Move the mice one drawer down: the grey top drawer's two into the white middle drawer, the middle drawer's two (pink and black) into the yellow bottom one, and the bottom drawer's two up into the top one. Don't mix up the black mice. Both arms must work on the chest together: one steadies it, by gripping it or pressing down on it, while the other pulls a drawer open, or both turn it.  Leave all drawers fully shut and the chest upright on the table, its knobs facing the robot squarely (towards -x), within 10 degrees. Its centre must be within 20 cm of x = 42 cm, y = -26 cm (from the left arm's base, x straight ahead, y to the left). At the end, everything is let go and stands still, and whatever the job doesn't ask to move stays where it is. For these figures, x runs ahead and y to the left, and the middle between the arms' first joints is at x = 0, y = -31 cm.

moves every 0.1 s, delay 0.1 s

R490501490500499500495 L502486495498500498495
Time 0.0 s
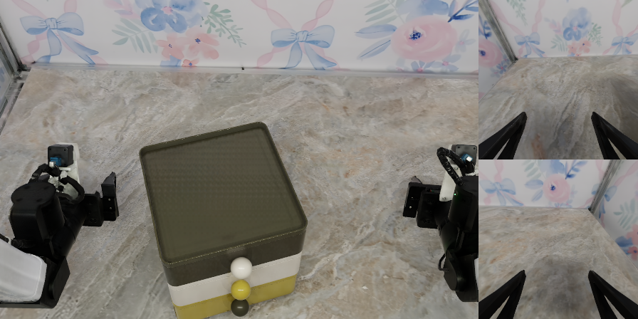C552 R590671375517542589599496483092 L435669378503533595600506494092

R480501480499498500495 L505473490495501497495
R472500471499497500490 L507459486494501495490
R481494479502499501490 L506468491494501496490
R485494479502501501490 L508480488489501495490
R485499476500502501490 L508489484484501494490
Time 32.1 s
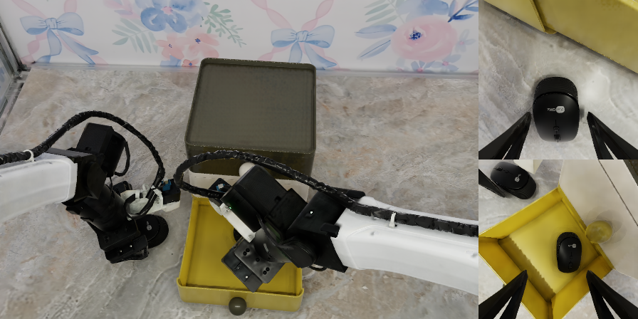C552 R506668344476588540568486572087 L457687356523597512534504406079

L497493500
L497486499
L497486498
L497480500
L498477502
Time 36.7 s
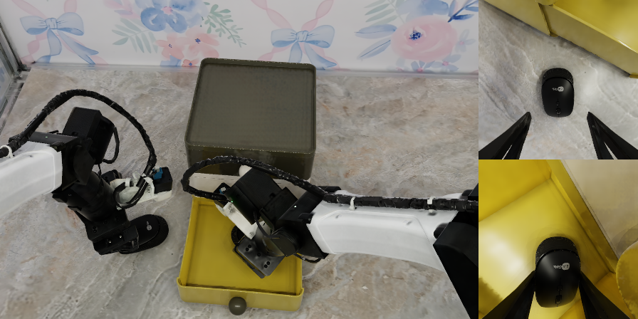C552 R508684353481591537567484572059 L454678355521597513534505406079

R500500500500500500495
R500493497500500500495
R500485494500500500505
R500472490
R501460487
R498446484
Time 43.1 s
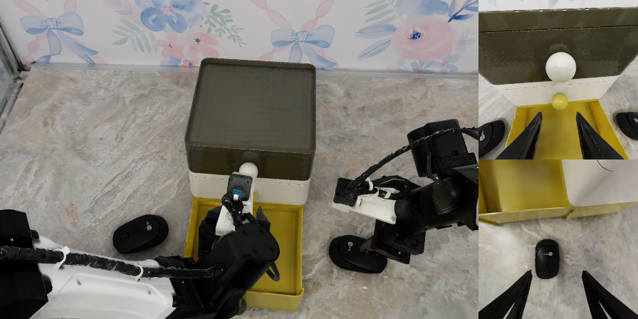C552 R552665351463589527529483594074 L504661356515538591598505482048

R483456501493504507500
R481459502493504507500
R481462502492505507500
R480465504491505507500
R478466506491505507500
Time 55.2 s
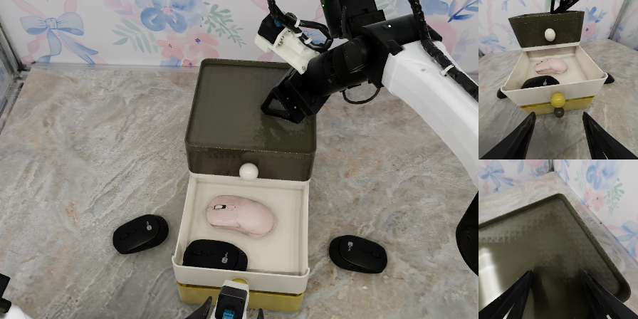C552 R516635394442574535556504583073 L501658314518540590597510477066

R501507499 L509485505482520515500
R500507499 L512489503482523516500
R501507499 L513491503482525515500
R501507499 L512491503481526513500
R501507499 L512491504481526512500
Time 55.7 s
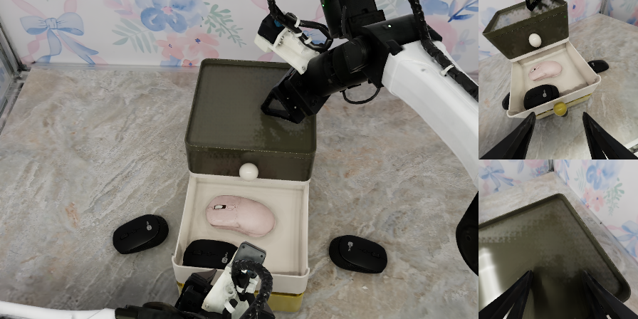C552 R516635394442574535556504583073 L502651319524559577587521456066

R500507499 L512492503481527511500
R500507499 L511494503481528511500
R500507499 L510496503481529510500
R501507499 L510497504482529509500
R501507499 L511499504482529509500
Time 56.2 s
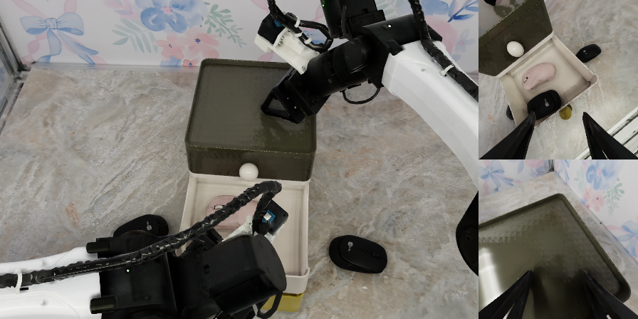C552 R516635394442574535556504583073 L503647325529577557570523433066

R501507499 L511502504481530509500
R501507499 L511502504481530508500
R501507499 L509503504481530507500
R501507499 L508503503481530506500
R501507499 L507504503481529506500
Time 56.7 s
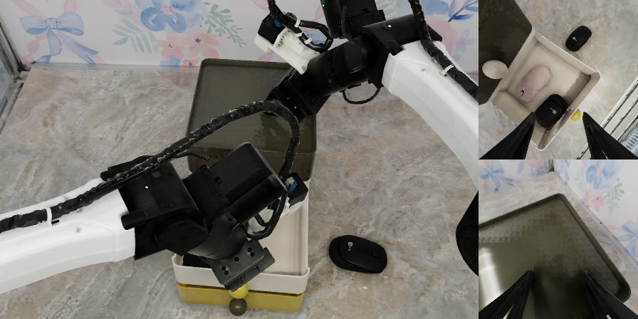C552 R516635394442574535556504583073 L504647332527591532546517413066

R501507499 L506504502481529505500
R501507499 L505505501481528505500
R501507499 L504506499482527504500
R501507499 L503504495485521502500
R501507499 L502504492486519501500
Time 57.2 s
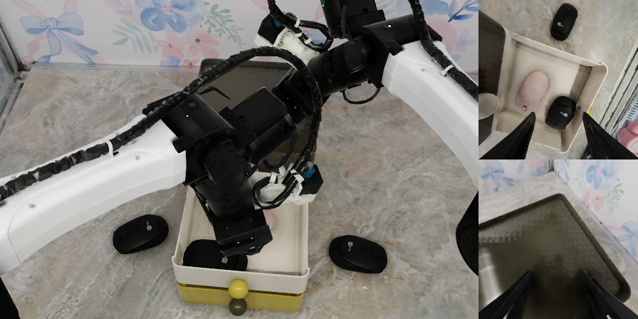C552 R516635394442574535556504583073 L505650338519598508518504402067

R501507499 L502503492486518501500
R501507499 L503502495486517500500
R501507499 L503505495486516501500
R501507499 L501507493485516501500
R501507499 L501506491485516501500
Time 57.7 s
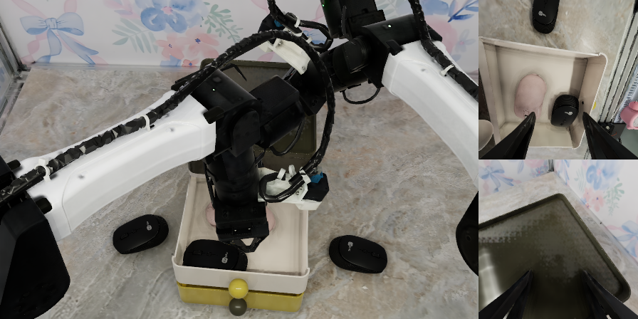C552 R516635394442574535556504583073 L505652339511599493499493400067

R501507499 L501503491487511499500
R501507499 L501500491490507498500
R501507499 L502497490492503496500
R501507499 L504497492494501495500
R501507499 L505498493494500495500
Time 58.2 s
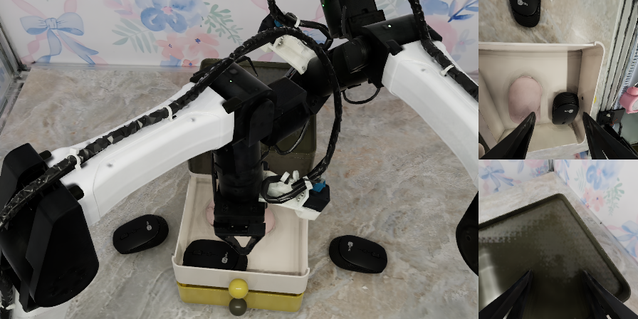C552 R516635394442574535556504583073 L504654339505599485488486402067

R500507499 L505498494494500495500
R501507499 L504498495495499495500
R501507499 L504499496496499496500
R501507499 L503499497498500497500
R501507499 L502500498
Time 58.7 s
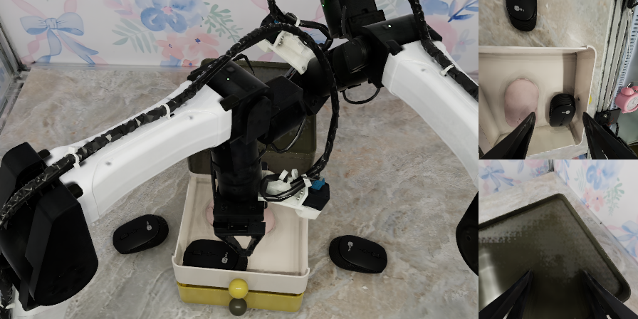C552 R516635394442574535556504583073 L505653337508598480487481403067

R501507499
R501507499
R501507499
R501507499
R500507499
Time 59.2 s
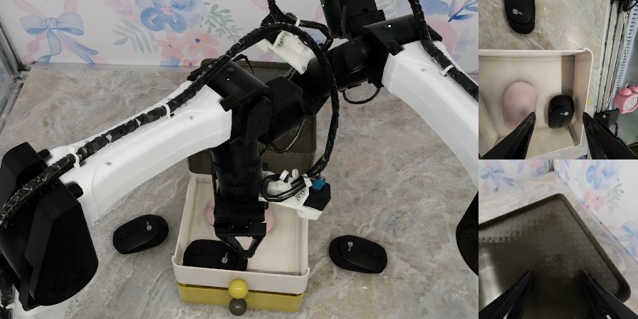C552 R516635394442574535556504583073 L505653337509597479487480403067

R501507499
R501507499
R501507499
R501507499
R501507499 L498502500
R501507499 L496506500500499499500
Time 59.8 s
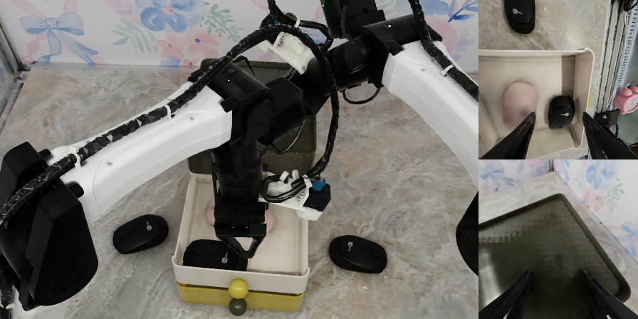C552 R516635394442574535556504583073 L505654337509597479487480403067

R501507499 L496512494
R501507499 L497515490
R501507499 L501515492502500497500
R501507499 L505516497503500496500
R501507499 L507517502503499496500
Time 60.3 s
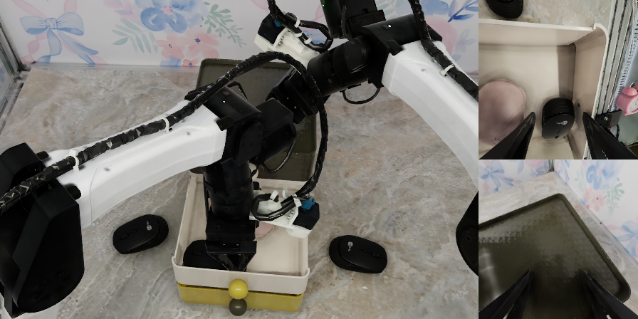C552 R516635394442574535556504583073 L502661334507597477487478403067

R500507499 L507519502502499497500
R501507499 L507510502502499497500
R501507499 L506503502502499497500
R501507499 L506499505508499497500
R501507499 L504498507514499498500
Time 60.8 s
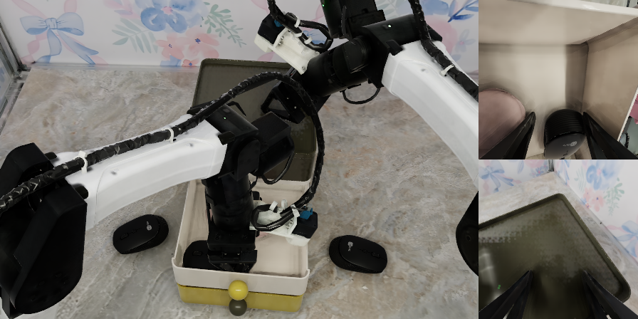C552 R516635394442574535556504583073 L503667334509597479487481403067

R501507499 L504498510520499498500
R501507499 L505497514524499498500
R501507499 L505498514525498499500
R501507499 L504499515525498499500
R501507500 L500501509511497501500
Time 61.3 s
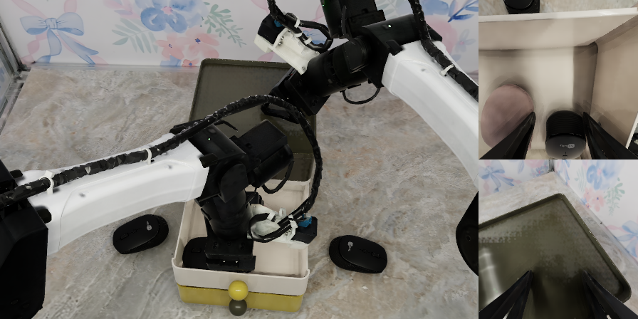C552 R515635394442574535555504583073 L503667337514599502485505401067

R501507500 L496501502497497502500
R501507500 L492502496486497503500
R501507500 L491501491480498503500
R501507500 L490502488476499503500
R501507500 L490501485475500502500
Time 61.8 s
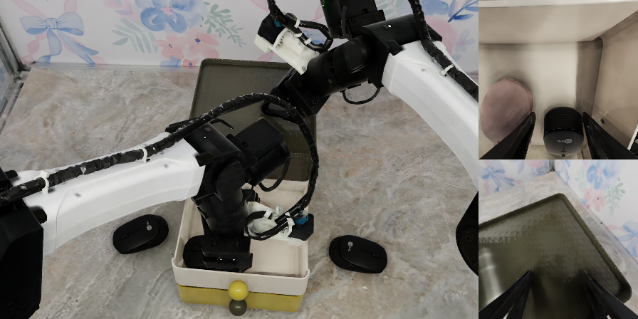C552 R515635394442574535555504583073 L501666337513599498487500401067

R501507500 L487501487481501502500
R501507500 L483502489487501501500
R501507500 L481501493493501501500
R501507500 L480502495495501501500
R501507500 L486501498500500496500
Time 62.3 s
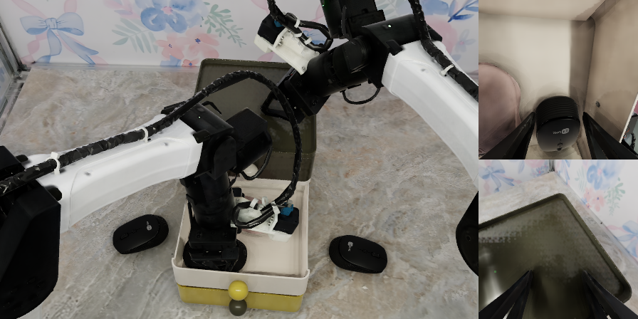C552 R515635394442574535555504583073 L496667336511598482488483402067

R501507500 L492501501505498491500
R501506500 L497502504508497487500
R501507500 L502503508510497485500
R501507500 L505502505506498489500
R501507500 L506501502503499493500
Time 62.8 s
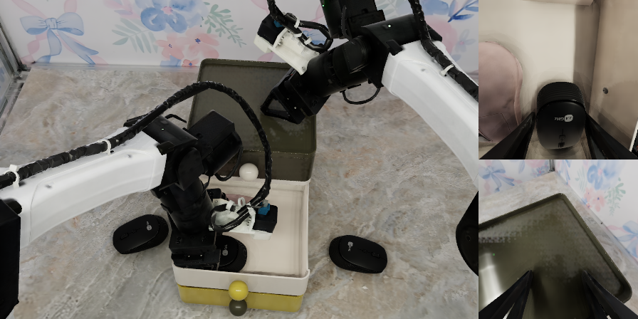C552 R515635394442574534555504583073 L492668337523597490489492401067

R501507501 L506501500500500496495
R501507501 L505501499499500497495
R501507501 L504501498499500498490
R501507501 L503500498499500498490
R501507501 L502500498499500499490
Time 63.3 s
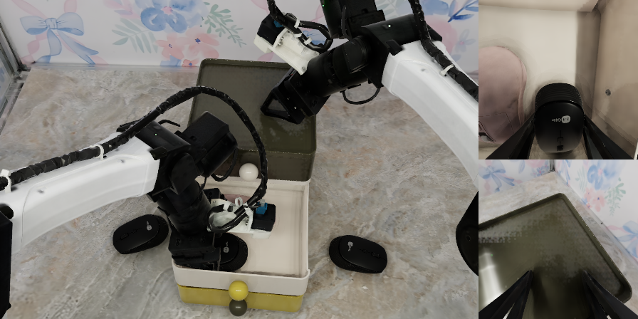C552 R515635394442574534555504583073 L493669338526596492489494401059

R501507501 L502501498499500499495
R501507501 L502500499499500499495
R501507501 L505493499499500499495
R501507501 L508486499499500500505
R501507501 L512473499
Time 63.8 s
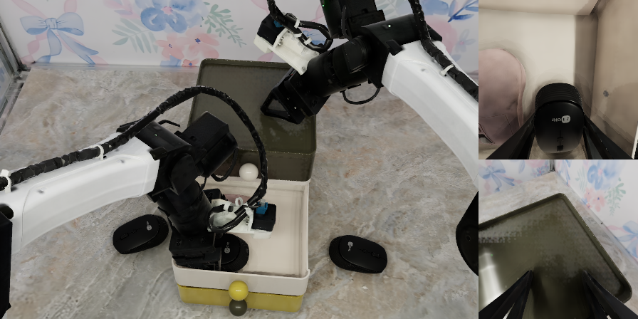C552 R515635394442574534555504583073 L493668337528596491489494401059

R501506501 L517461502
R501507501 L520455501
R501507501 L519456499
R501507501 L510474497497498504500
R501506501 L502489496497498504500
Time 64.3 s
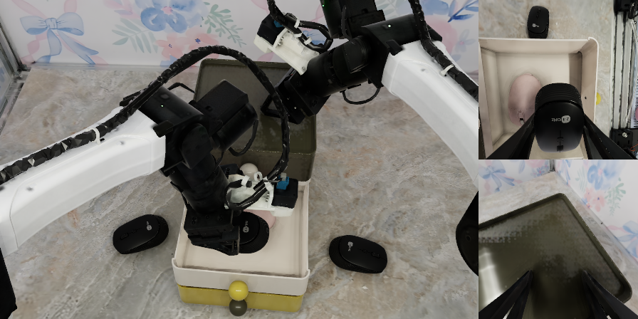C552 R515635394442574534555504583073 L501653338531595493488497401059

R501507501 L496501496497498505500
R501507501 L496502498498498504500
R501507501 L498502500499499503500
R501507501 L499501501
R501507501 L500501502
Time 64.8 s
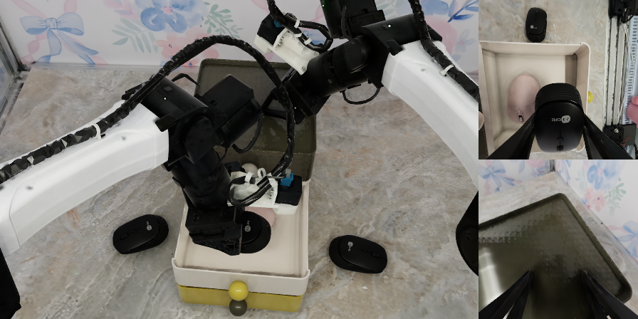C552 R515635394442574534555504583073 L501651336529595491489494401059

R501507500 L501499503
R501506501 L501497503
R501507501 L500497503
R501507501 L499499502
R501507501
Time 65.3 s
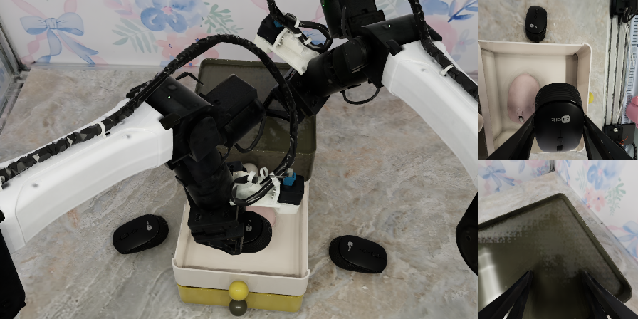C552 R515635394442574534555504583073 L501651337528596491489493401059

R501507501
R501507501
R501507501
R501492501 L487496502
R501477501 L474493504
R501462500 L464490504501500499500
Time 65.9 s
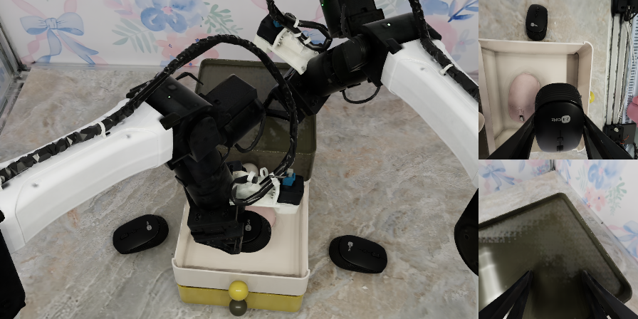C552 R515635394443575533554505584073 L500651337527596491489494401059

R502460501 L466490502
R503463503505502503500 L464491497502502498500
R503464508508503505500 L461494494501504499500
R501464513511503506500 L456497495500504499500
R500463515512503507500 L454497495500503498500
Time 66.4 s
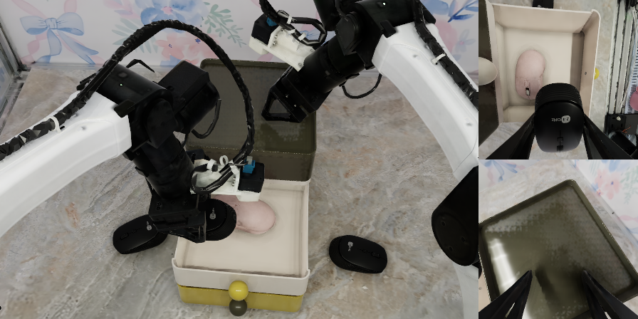C552 R516635390447582522554512584073 L486649341527596494492496400059

R499464518513503508500 L455498492501504497500
R498464519514503508500 L457498490501505497500
R498465519514503508500 L457498489501505497500
R497466517513502507500 L458499490501505497500
R498469513512502506500 L459501489500505497500
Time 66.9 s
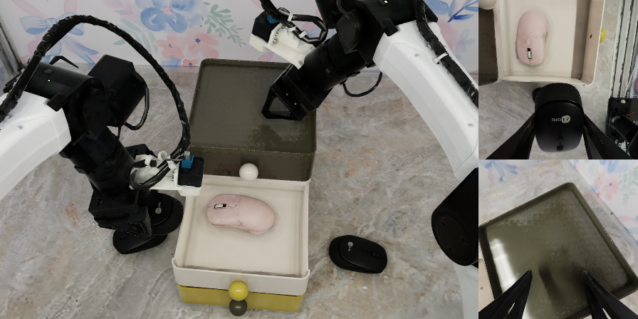C552 R515633390447581524554511583073 L467648342527596497494499400059

R499473495510502504506 L460501488500506497500
R500481476507502500506 L461501487501506496500
R500489462504502497500 L461501486501506496500
R496492459504502497500 L476500487500506496500
R494498458504502496500 L492499488500506496500
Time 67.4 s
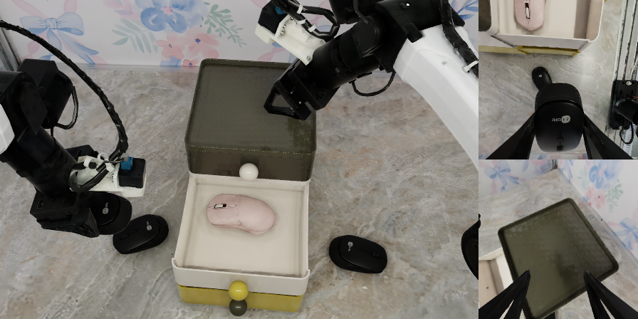C552 R516624383446577533556504583079 L449648343527596500494501400059

R497504460503503495500 L503500489499506496500
R499506462503504495500 L505500490499504496500
R500507462504504495500 L505500490498503496500
R501508462504505495500 L505500490498502496500
R502513463504505495500 L504500492498502497500
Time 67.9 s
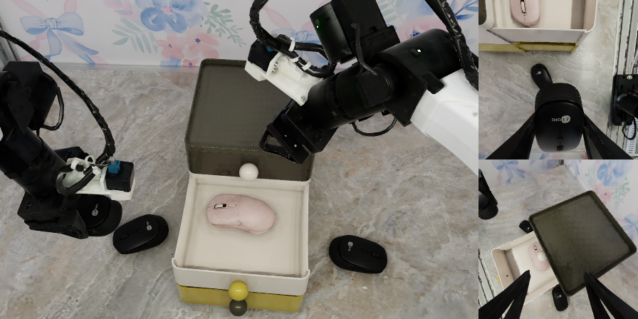C552 R514623364450579536557498582079 L447648342528596499491502400059

R502519465504505495500 L503499494
R503524467504506495500 L502500497
R502532475504506495500
R501538482504506496500
R501539488504505496500
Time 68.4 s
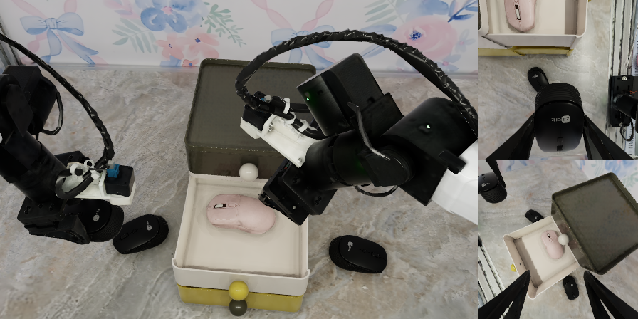C552 R514630347456580540558492581079 L448648340531595497489500401059

R500530495504505497500
R497524502504504498500
R496520506504503500500
R497522506503502499500
R497523504502501499500
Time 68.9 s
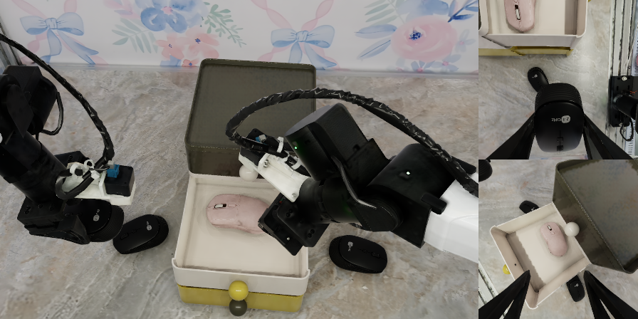C552 R514640345460581544561488578079 L448648340531595497489500401059

R496520503502501499500
R496519502
R497518502
R498519502501501497500
R498520501501501497500
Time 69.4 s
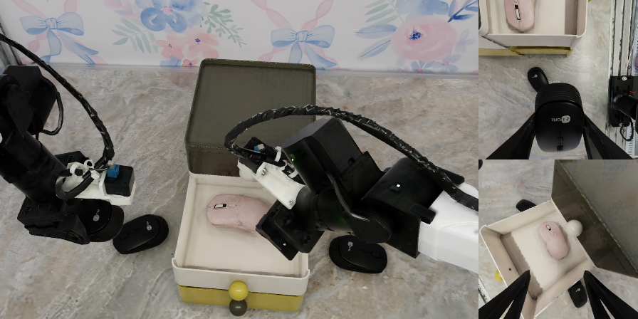C552 R513644345459579546562487577079 L448648340531595497489500401059

R498521501501501497500
R499520500500500497500
R499517501500500497500
R499515500499500497500
R500515500499500496500
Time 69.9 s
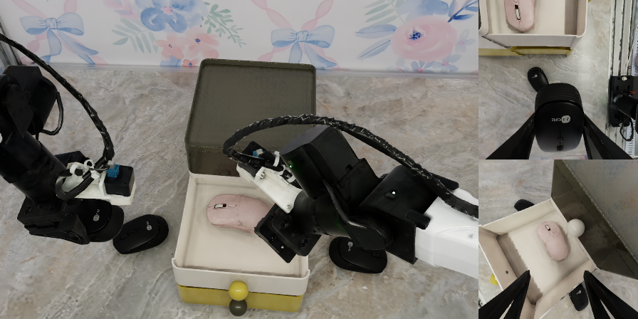C552 R513646346459578547563486577079 L448648340531595497489500401059

R500515500499500496500
R500515500499500496500
R500514499499500497500
R501510499
R500504499
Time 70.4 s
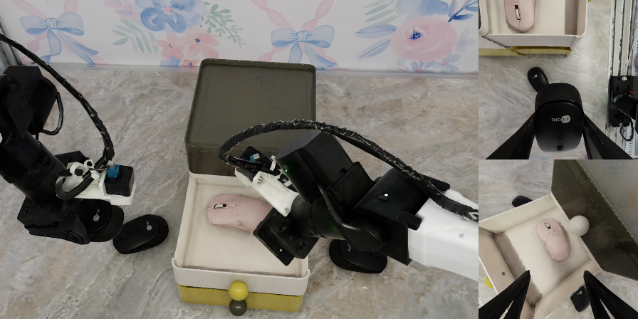C552 R513649346462580546562486577079 L448648340531595497489500401059

hold
hold
hold
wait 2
R499505501500499500500
R497509503500498499500
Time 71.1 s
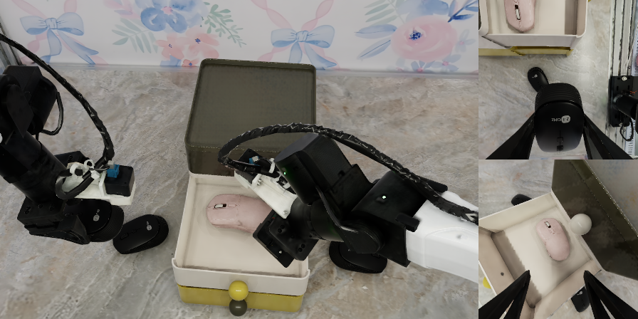C552 R513650346462580547562485577079 L448648340531595497489500401059

R492518508
R488524512
R485528515
R483527516
R484521515
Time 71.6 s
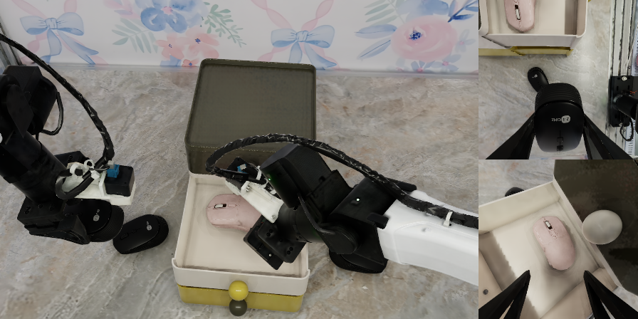C552 R509659349463582545561485578079 L448648340531595497489500401059

R485516514501499503500
R489510510501499503500
R492507508501499503500
R497503500498495500500
R501502493494492498500
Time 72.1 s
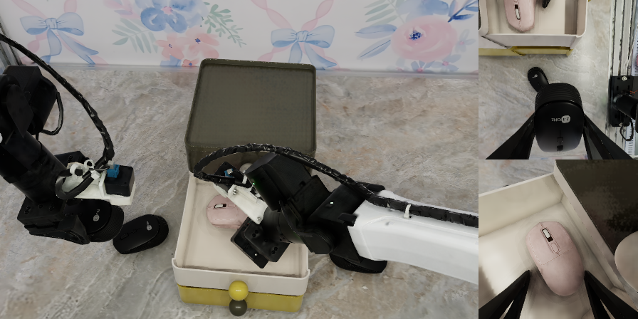C552 R505665353463581546561484578079 L448648340530595497489500401059

R503502487491489496500
R505502483488487495500
R505502480486486494500
R505503478485485494500
R504504482488489495500
